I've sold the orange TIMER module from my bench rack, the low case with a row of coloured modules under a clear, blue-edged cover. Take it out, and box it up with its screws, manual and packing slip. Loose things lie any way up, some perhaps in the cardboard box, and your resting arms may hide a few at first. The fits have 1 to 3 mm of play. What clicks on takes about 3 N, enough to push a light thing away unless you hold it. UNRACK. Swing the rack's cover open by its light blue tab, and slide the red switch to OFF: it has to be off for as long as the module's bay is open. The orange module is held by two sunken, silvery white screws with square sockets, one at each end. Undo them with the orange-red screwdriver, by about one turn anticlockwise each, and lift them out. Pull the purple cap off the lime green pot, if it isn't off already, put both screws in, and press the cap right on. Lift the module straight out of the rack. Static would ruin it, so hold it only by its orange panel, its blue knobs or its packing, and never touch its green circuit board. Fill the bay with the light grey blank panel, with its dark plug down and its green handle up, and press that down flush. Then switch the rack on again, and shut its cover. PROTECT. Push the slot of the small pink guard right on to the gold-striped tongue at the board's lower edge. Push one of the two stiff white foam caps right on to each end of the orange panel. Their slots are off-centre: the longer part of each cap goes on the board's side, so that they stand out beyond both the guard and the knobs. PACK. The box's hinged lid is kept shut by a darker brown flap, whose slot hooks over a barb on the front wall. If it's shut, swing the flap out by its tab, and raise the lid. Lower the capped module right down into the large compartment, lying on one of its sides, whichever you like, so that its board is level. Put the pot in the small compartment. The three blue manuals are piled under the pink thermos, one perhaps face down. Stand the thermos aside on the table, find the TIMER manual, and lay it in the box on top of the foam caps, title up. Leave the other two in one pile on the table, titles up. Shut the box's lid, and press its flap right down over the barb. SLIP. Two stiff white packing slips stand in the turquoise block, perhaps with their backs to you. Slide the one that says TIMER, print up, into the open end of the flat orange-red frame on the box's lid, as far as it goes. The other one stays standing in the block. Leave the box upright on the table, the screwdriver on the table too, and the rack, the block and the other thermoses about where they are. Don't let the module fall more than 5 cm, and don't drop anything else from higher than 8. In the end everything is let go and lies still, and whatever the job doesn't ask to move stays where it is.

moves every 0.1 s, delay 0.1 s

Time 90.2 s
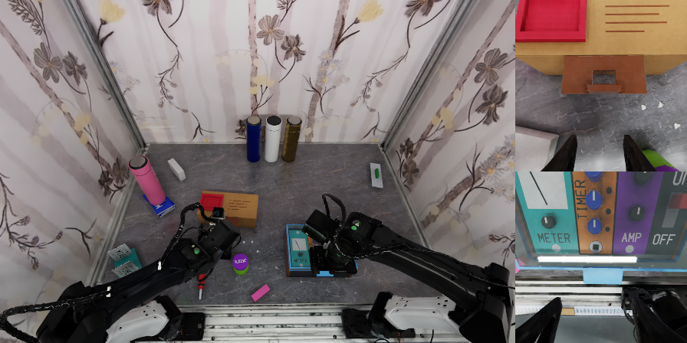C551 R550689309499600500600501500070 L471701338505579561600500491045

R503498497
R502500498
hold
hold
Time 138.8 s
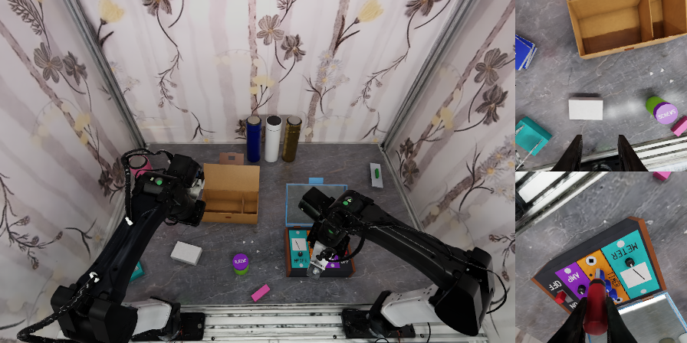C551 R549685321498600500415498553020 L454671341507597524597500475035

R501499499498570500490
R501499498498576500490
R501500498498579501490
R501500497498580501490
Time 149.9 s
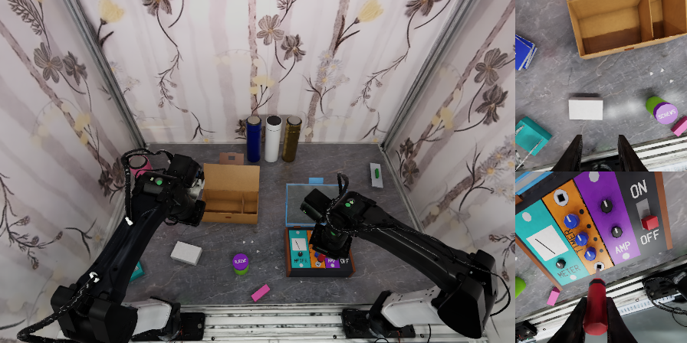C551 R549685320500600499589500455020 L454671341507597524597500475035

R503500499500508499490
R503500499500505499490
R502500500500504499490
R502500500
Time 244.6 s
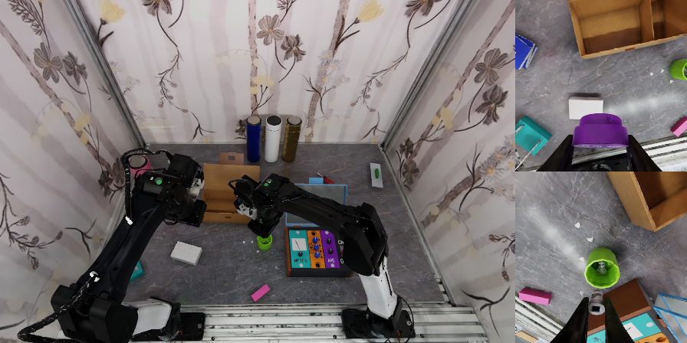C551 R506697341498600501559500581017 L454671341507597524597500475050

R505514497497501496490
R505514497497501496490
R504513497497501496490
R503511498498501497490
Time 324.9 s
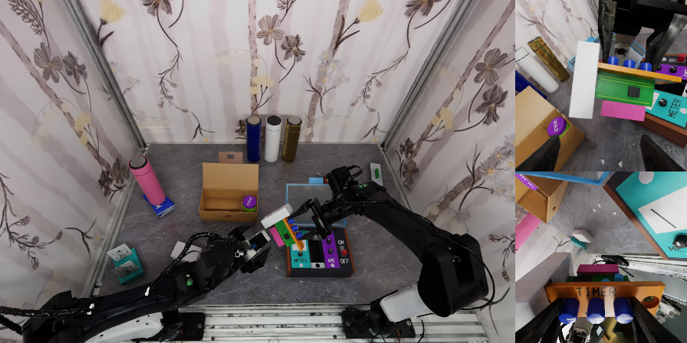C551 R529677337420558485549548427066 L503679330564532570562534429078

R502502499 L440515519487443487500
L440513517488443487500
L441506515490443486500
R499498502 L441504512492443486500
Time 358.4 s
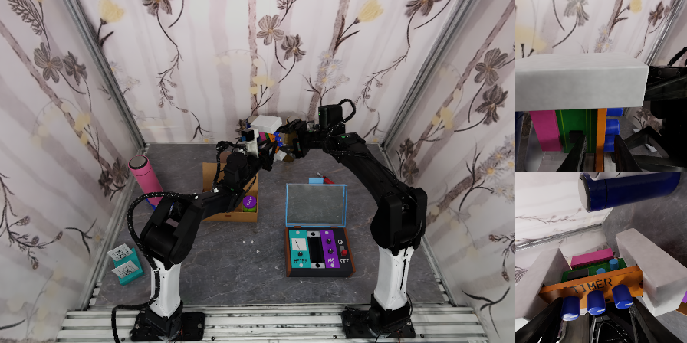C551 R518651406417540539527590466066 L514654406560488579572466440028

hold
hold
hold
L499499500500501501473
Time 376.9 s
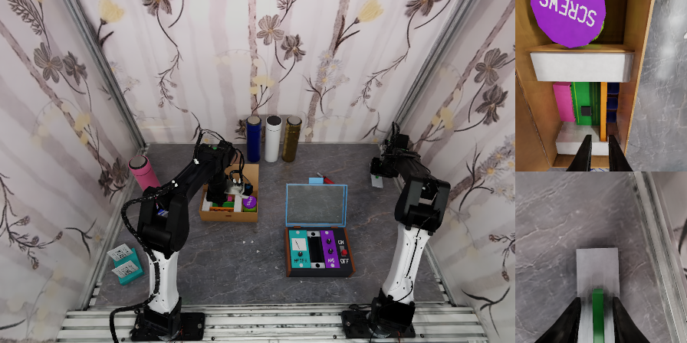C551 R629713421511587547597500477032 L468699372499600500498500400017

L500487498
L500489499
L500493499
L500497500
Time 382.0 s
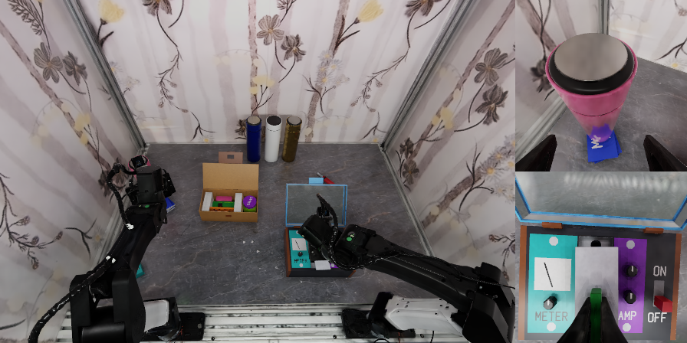C551 R549695331501589545600497502010 L410673377456549576587501550085

R499499507505504502491
R500497506504503500491 L501503499
R500496505503502500491 L502504499
R501496505503502500491 L502504499
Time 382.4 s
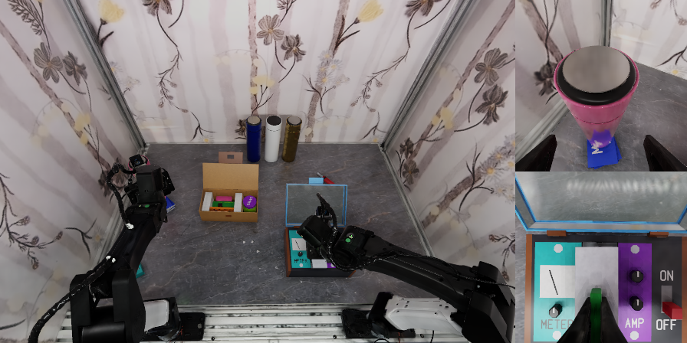C551 R548696332501589546600499501010 L410672377455547576586500551085

R501496505503502500491 L502504498
R501496505503502500491 L501504498
R501497503 L501504498
R500498502 L501504498
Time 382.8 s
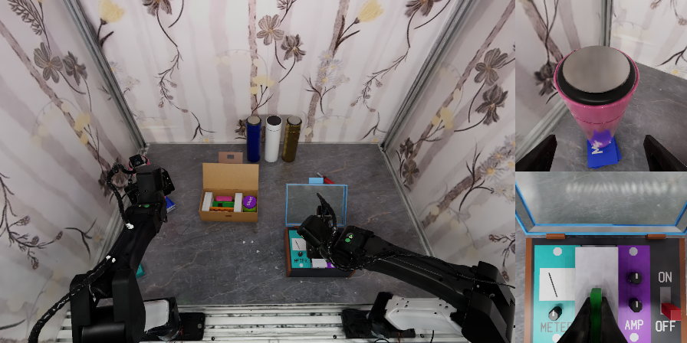C551 R548696332501588548600499499010 L410672377455547576586500551085

R500498501 L501504498
L500504498
L500503499
L501502499
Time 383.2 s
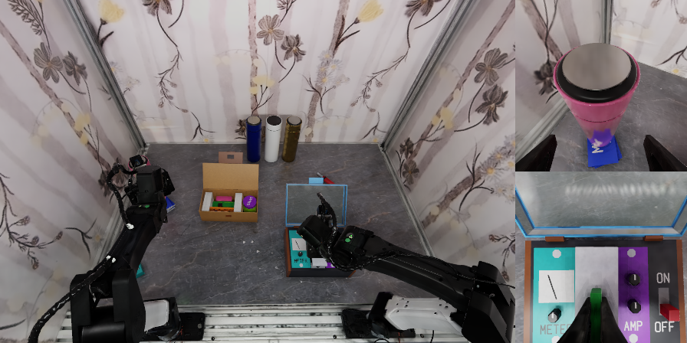C551 R549696333502587549600499498010 L410673377455547576586500551085

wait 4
R499501502500499501491
R500504504501499502491
R500506504501499503491
R500510502
R502510500
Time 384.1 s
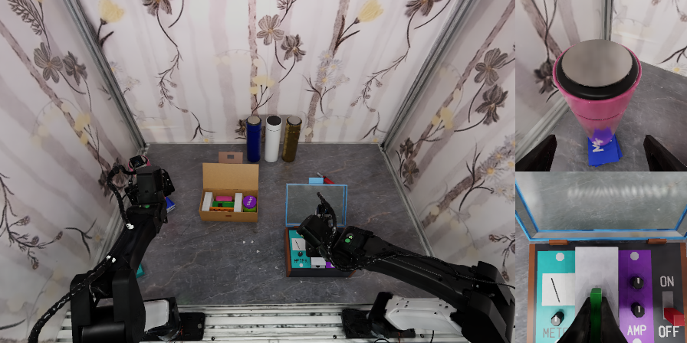C551 R548696334501587550600500498010 L410673377455548576586500551085

R501507500
R501505500
R501504499
R501505498
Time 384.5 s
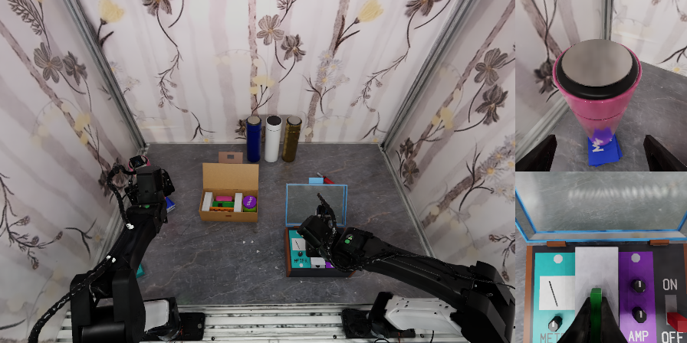C551 R548697334500586551600501498010 L410673377455548576586500551085

R502505497
R501504497
R501502498
hold
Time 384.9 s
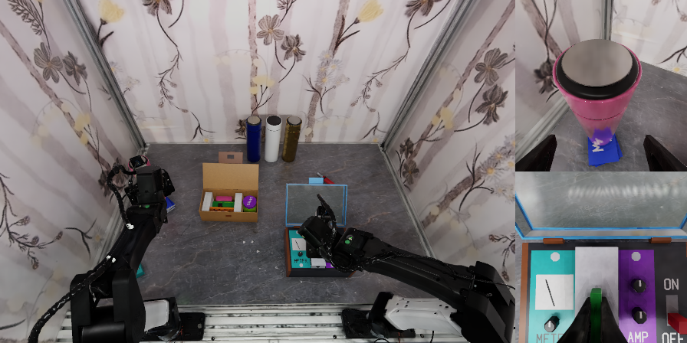C551 R548698334499587550600501500010 L410673377455548576586500551085

hold
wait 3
R500501500
R500502501
R501505501
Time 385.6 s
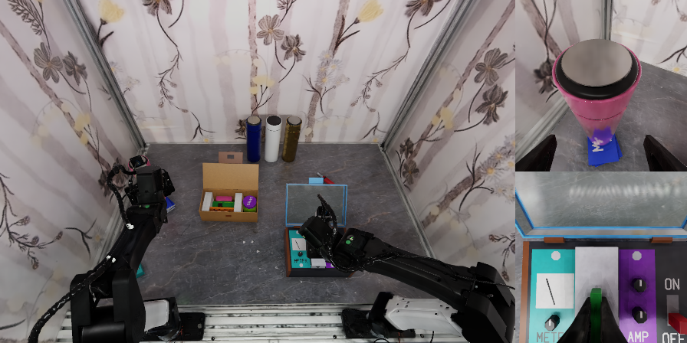C551 R548698334499587550600501500010 L410673377455548576586500551085

R501508501
R501508501
R500506501499500500491
R498503501
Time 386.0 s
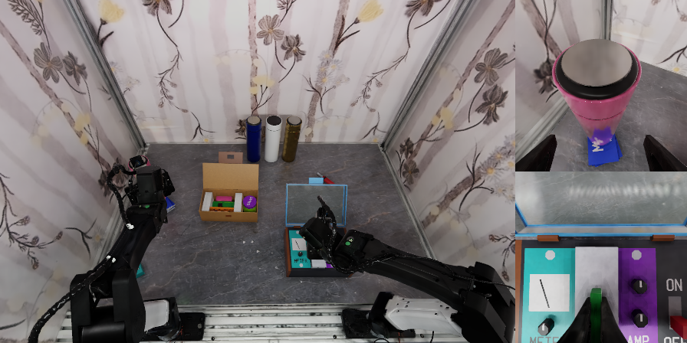C551 R549700334499587549600501500010 L410673377455548576586500551085

R499502501
R499502500
R499502500
R499502500
R499502500
R499502500
hold
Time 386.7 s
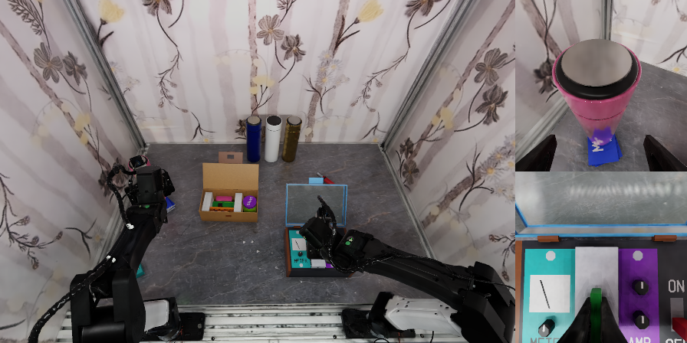C551 R549701334499587549600501499010 L410673377455548576586500551085

hold
R499498501
R499498501
hold
R499498501
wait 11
R500501500
R500503500
R500506500
R500509500
R500510500
R500513500
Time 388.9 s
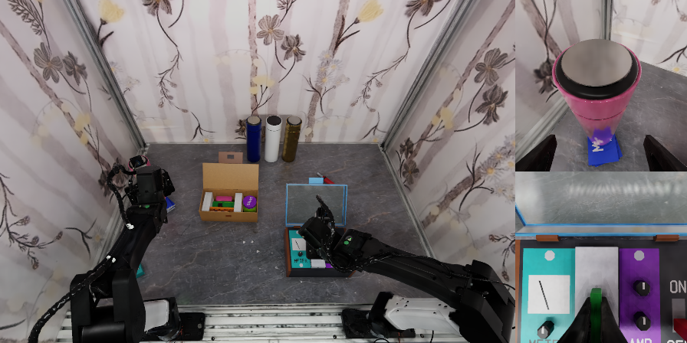C551 R549701334499587549600501500010 L410673377455548576586500551085

R500515500
R500515500
R500515500
R500515500
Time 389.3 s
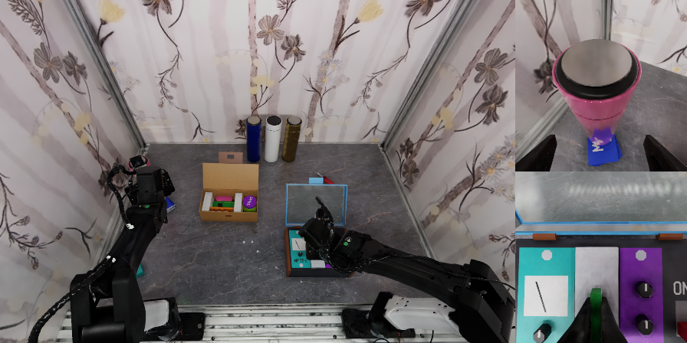C551 R549703334499588548600501500010 L410673377455548576586500551085

R500511500
R500511500
R500511500
R500511500
R500511500
R500511500
R500511500
R500511500
R500513500
R499514501
R499514501
R499514501
R499514501
R499514501
R499514501
R499514501
R499514501
R499514501
R499515501499500501491
R499517501
R499517501
R498517501
R498517501
R498516501
R499517501
R498517501
R498517501
R499517501
R499514501
R499511501
R499504500
R499497500
R499491500
R499485500500500500491
R499483501
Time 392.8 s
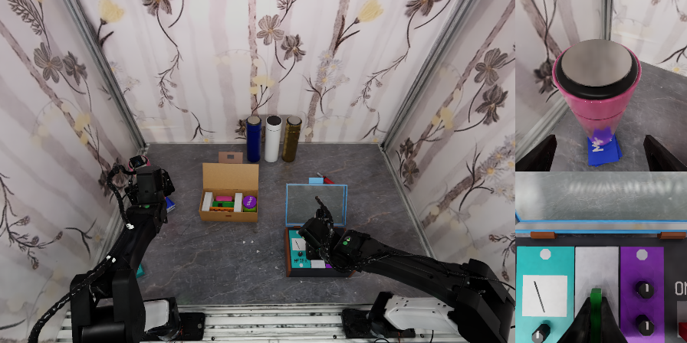C551 R549702334499588547600501500010 L410673377455548576586500551085

R499484501
R500489500
R501493499
R504498497
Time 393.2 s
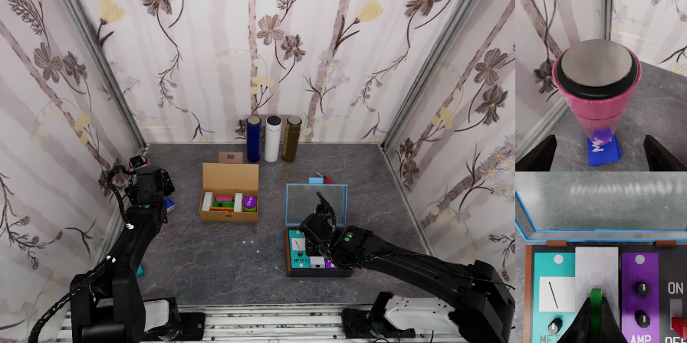C551 R548698335498587549600503500010 L410673377455548576586500551085

R504500496
R504500497
R504500497
R504500498
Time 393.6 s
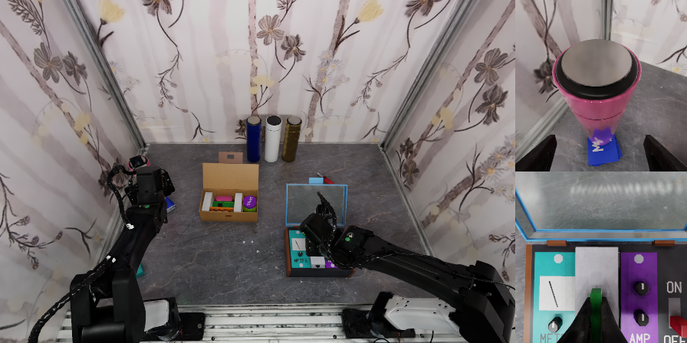C551 R548698335498588548600502500010 L410673377455548576586500551085

R503500498
R502501499
R502501499
R502501500
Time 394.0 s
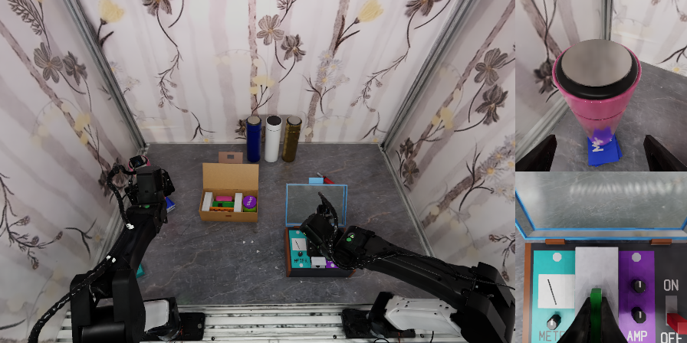C551 R548697334498588548600502500010 L410673377455548576586500551085

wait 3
R501503500
R500505500
R500507499
R500510499
R500511499
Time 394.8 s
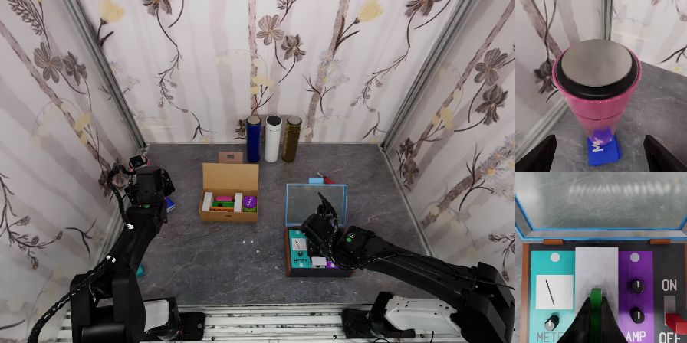C551 R549698334499588548600501500010 L410673377455548576586500551085

R499510500
R498509500
R498507501
R498506500
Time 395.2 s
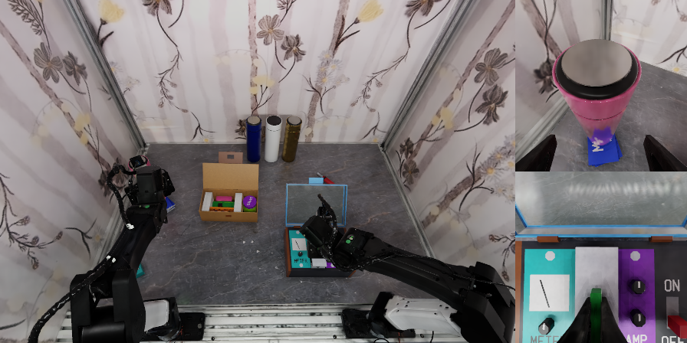C551 R549700334499588548600501500010 L410673377455548576586500551085

R499505500
R499505500
R499506500
R499505500
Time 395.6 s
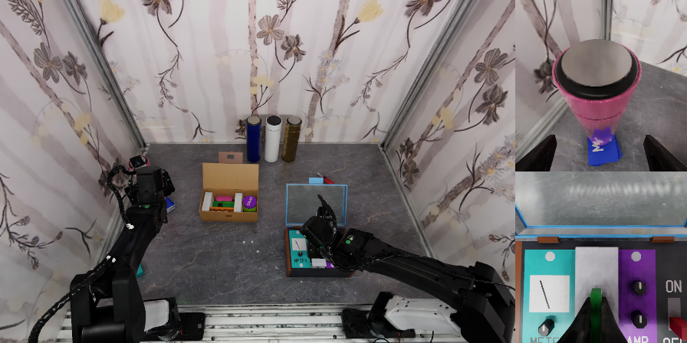C551 R549700334499587549600501500010 L410673377455548576586500551085

R499504500
R499503500
R499503500
R499503500
R499501500
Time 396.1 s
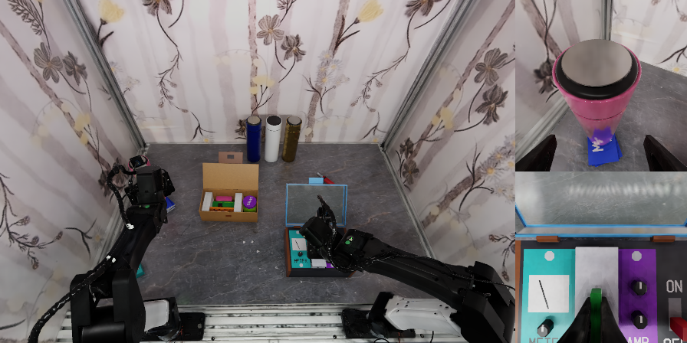C551 R549700334499587549600501500010 L410673377455548576586500551085

R499499500
R500492500
R500486500
R500484500
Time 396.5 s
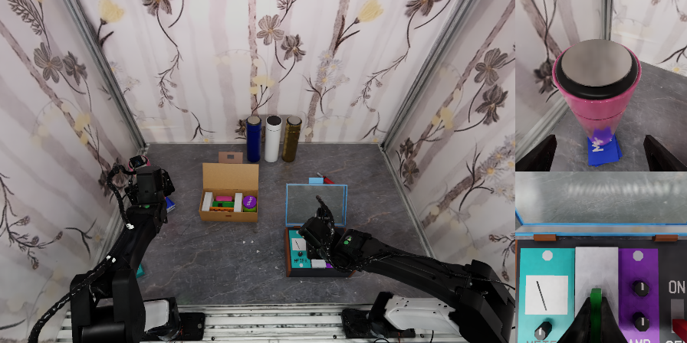C551 R549701334500588548600500500010 L410673377455548576586500551085

R500482500
R500484500
R500486500
R500487500
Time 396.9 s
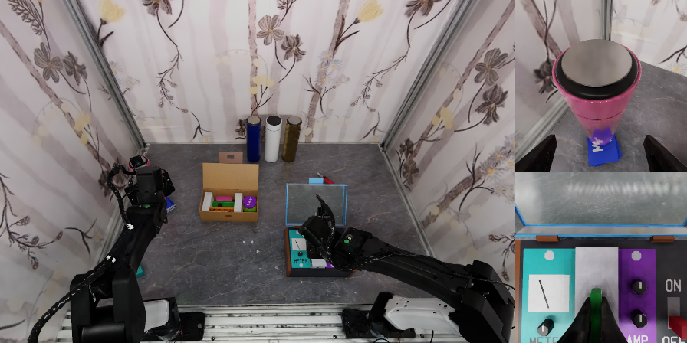C551 R549700334500588548600500500010 L410673377455548576586500551085

R499487500
R499489500
R500494499
R500498499
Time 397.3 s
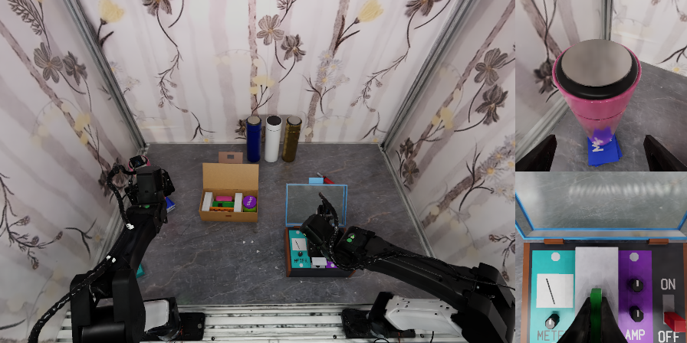C551 R549697334499587549600501500010 L410673377455548576586500551085

hold
hold
hold
hold
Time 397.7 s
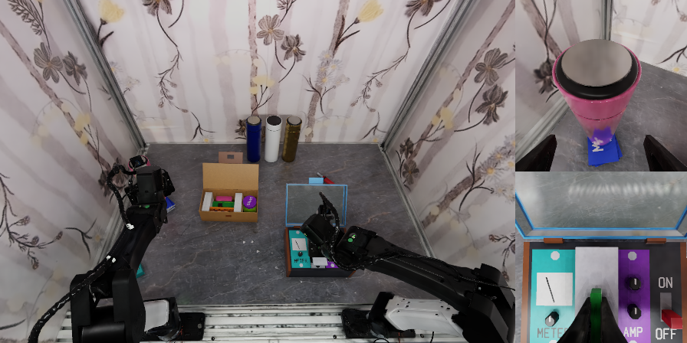C551 R549697334499587548600501500010 L410673377455548576586500551085

hold
R499503501
R499506501
R500509502
R500512502
R501515501
R502517499
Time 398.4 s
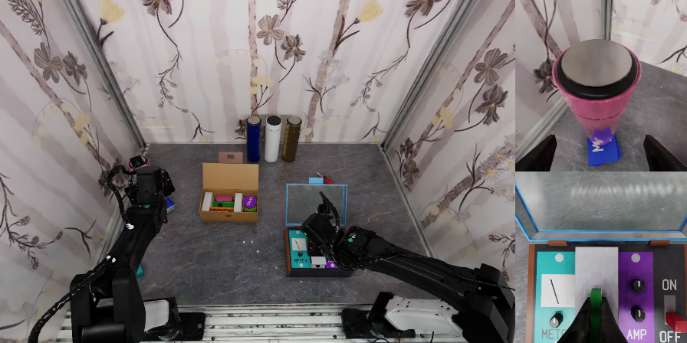C551 R548697334497587549600503500010 L410673377455548576586500551085

R503517498
R503514499
R503512499
R503511499
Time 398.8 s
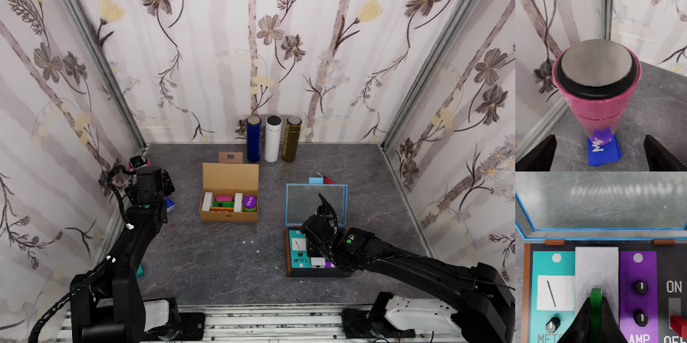C551 R548698335497587549600503500010 L410673377455548576586500551085

R503511498
R504511498
R504509498
R503506499
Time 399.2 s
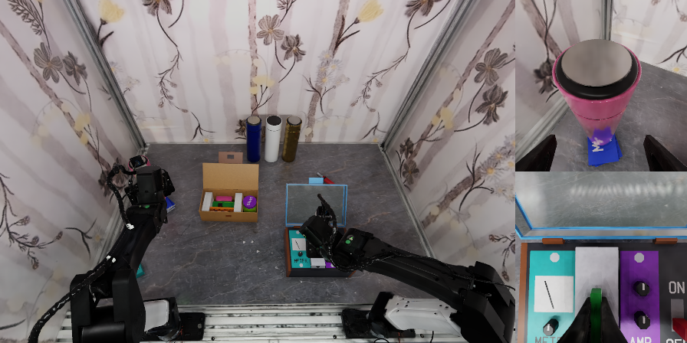C551 R548699334498587549600503500010 L410673377455548576586500551085

R503506499
R502504499
R502502499
R501497499499500500491
R501493500
R501491500
R500489500
R499489500
R498490501
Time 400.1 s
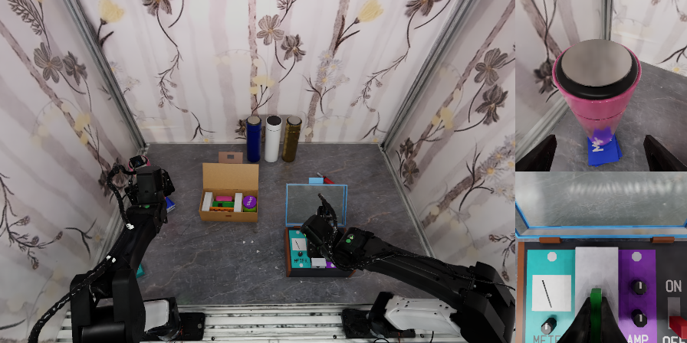C551 R549699334498588548600502500010 L410673377455548576586500551085

R498492501
R498492501
R498492501
R498492501
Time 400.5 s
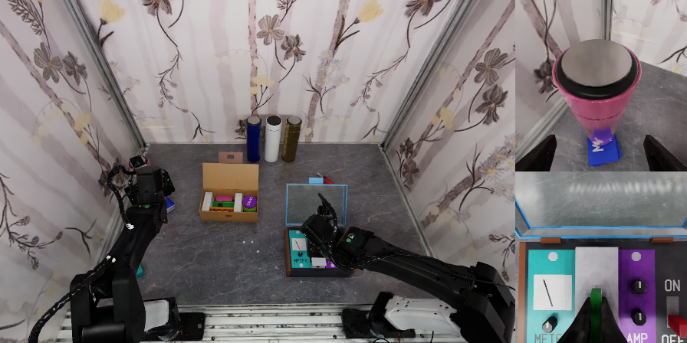C551 R549698334499588548600502500010 L410673377455548576586500551085

R498493501
R499495501
R500497500
hold
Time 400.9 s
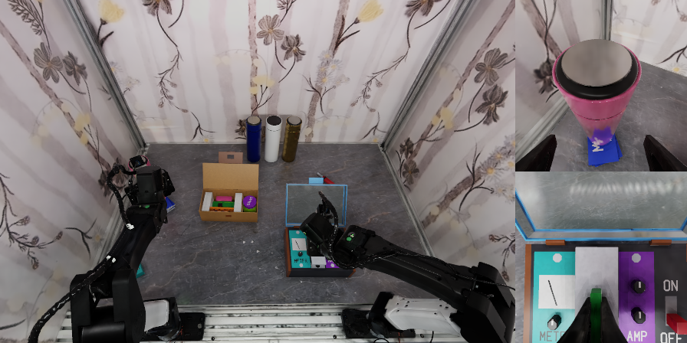C551 R548697334498588548600502500010 L410673377455548576586500551085

hold
hold
hold
hold
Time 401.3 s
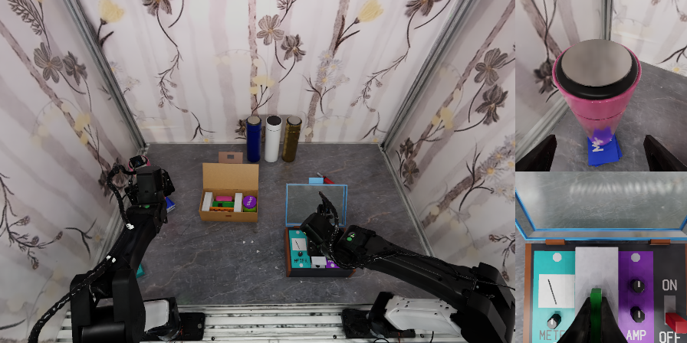C551 R549697334498588548600502500010 L410673377455548576586500551085

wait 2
R500501500
R500502500
R500505500
R500508500
R501511499501500499491
R502514498
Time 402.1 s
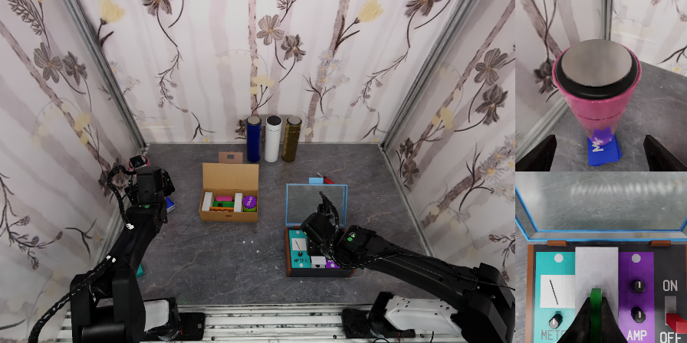C551 R548697335497587549600503500010 L410673377455548576586500551085

R503515497
R504513499
R503511499
R503510499
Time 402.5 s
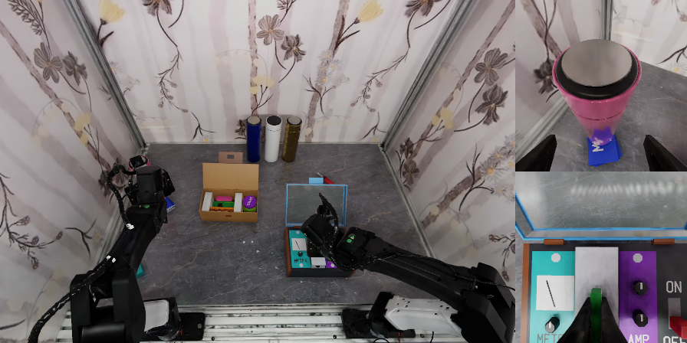C551 R548698335497587549600503500010 L410673377455548576586500551085

R503509499
R503509499
R503509499
R503508499
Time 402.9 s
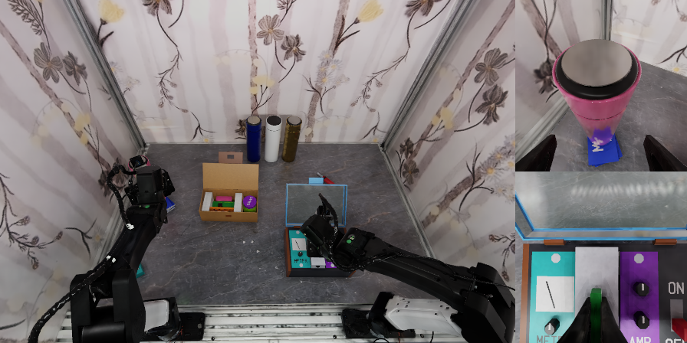C551 R548699335497587549600503500010 L410673377455548576586500551085

R503506499
R503506498
R503505497
R502505497
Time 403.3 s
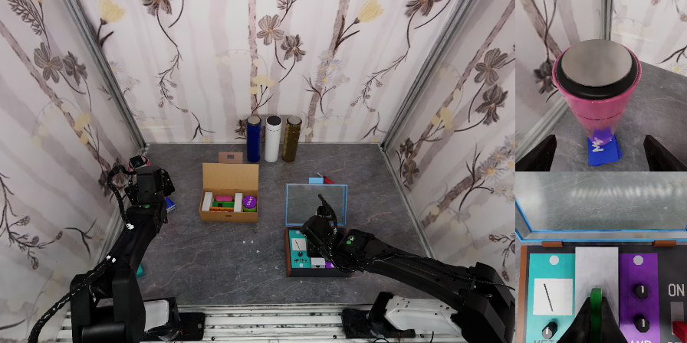C551 R549699335497586551600503500010 L410673377455548576586500551085

R502505497498500498491
R502503497
R502501498
R501496498498500500491
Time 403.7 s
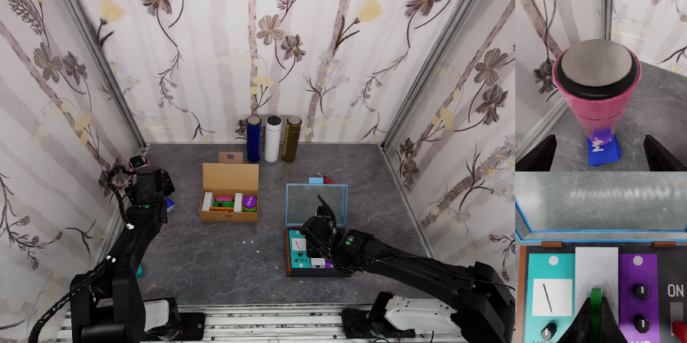C551 R549699335498586551600502500010 L410673377455548576586500551085

R500491499499500500491
R500489499
R500487499
R499488501
R497488502
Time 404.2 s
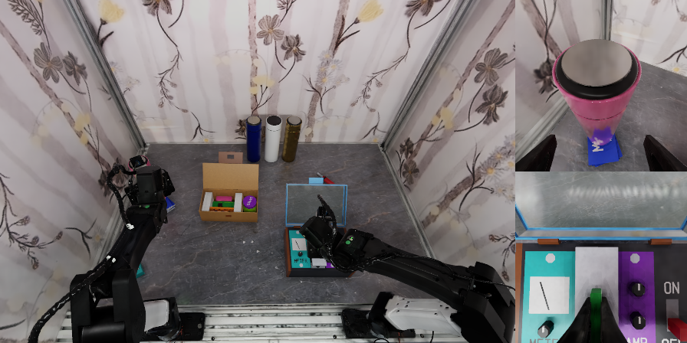C551 R549699334500587550600500500010 L410673377455548576586500551085

R496488503501500503491
R496488503501500503491
R496488503501500503491
R495488502501500503491
R495489502502500503491
